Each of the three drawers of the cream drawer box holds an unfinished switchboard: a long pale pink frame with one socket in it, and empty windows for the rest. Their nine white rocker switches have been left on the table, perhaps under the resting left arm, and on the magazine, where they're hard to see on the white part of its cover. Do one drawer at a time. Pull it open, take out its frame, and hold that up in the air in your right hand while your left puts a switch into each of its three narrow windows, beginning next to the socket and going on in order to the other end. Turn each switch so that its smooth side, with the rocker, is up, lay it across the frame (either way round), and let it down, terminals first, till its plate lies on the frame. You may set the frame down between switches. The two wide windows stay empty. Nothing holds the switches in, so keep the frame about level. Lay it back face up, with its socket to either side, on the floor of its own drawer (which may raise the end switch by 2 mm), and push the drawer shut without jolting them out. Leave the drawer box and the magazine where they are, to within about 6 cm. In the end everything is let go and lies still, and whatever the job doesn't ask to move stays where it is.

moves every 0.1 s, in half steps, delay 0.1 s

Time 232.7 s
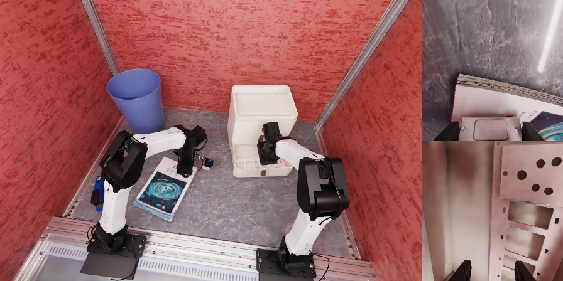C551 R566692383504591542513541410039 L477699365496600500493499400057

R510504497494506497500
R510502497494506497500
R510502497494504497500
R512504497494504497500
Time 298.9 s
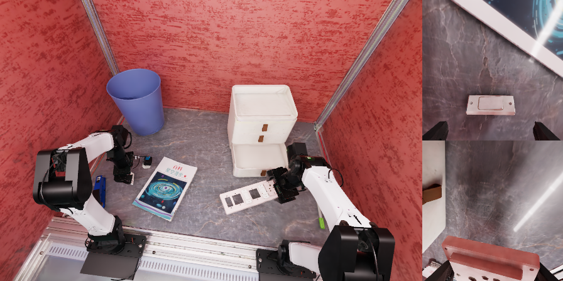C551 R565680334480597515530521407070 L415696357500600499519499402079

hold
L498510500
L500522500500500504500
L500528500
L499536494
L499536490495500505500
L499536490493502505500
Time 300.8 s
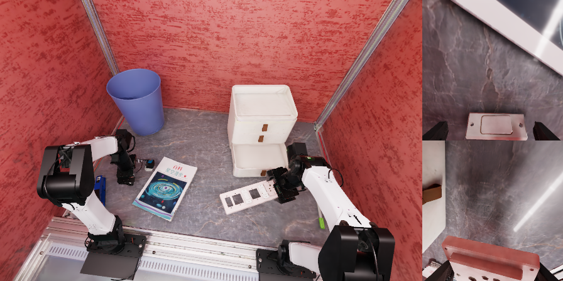C551 R565680334480597515530521407070 L415703357498600499518500402079

L500504496
hold
hold
hold
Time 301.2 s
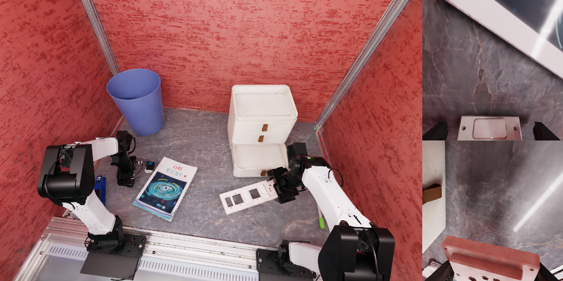C551 R565680334480597515530521407070 L414704357497600499518499402079

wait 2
L500500502500500500460
L500500502500500500460
L500500502500500500460
L500498502500500500460
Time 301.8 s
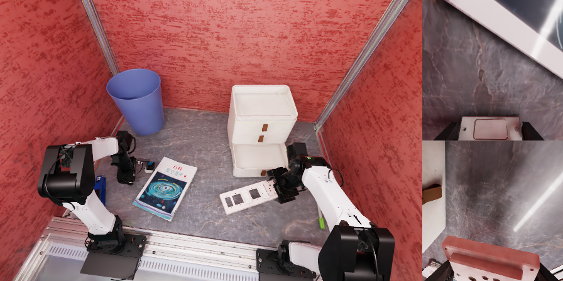C551 R565680334480597515530521407070 L414704357497600499518499402057

L500500500500500500460
L500500500500500500460
L501482506506500499490
L501464510510498501490
L524442499520494500490
L545418491530492496490
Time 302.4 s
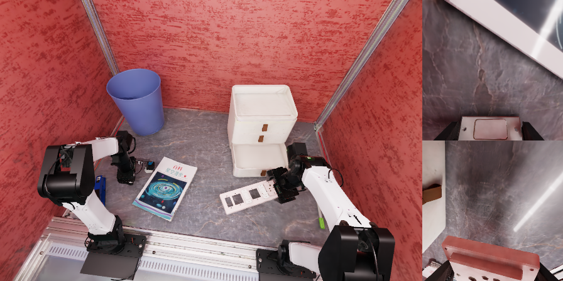C551 R565680334480597515530521407070 L415702357497600500519501402057

L564420476534488494490
L572438461529482490490
L573458455523478487490
L550476468515480488490
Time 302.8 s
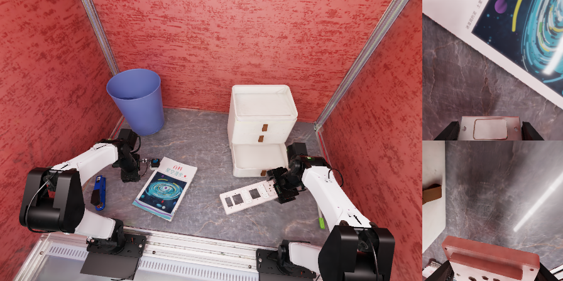C551 R565680334480597515530521407070 L427691353499598518521518404057

L547472472516480486490
L553468473520480481490
L569462468526482479490
L550466480520484483490
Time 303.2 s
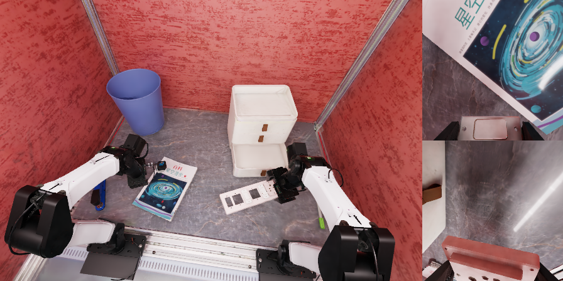C551 R565680334480597515530521407070 L437687348505596526528524407057

L548468482520486481490
L550468484520488479490
L560464479523492477490
L570456481525494473490
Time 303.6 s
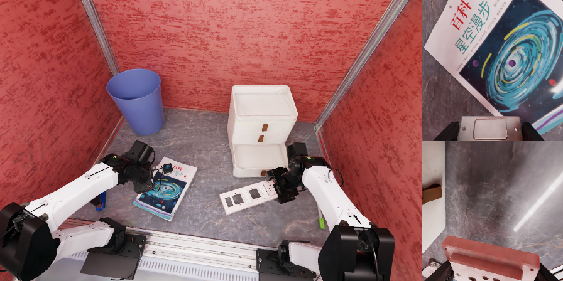C551 R565680334480597515530521407070 L446683343512593533531528409057

L571454485525494471490
L563458490523494471490
L564454494522494467490
L568450496524494465490
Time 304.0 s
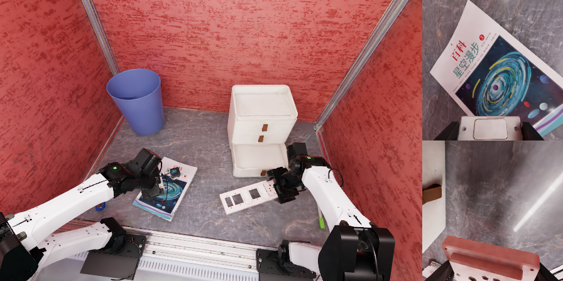C551 R565680334480597515530521407070 L457678338524588540533532411057

L568450500522494465490
L572446499522496461490
L575442501521496457490
L570442500521496457490
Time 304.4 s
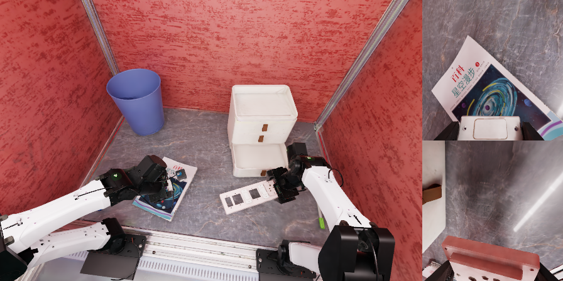C551 R565680334480597515530521407070 L467673335537582545535533412057

L574436497519498455490
L578432495516500452490
L570436498515500456490
L572432493512500452490
